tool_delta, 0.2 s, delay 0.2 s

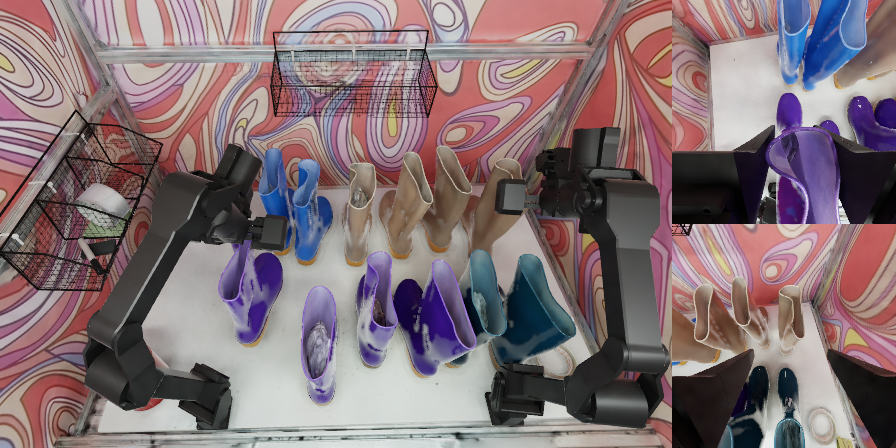R 376 523 499, 8 71 70, 99 -1 -10, 85. L -186 575 451, -1 90 44, 99 6 -10, 39. Camera 874, -1 77 64, 100 1 0

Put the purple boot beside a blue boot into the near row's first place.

R500500500500500500501 L444542510506500488461
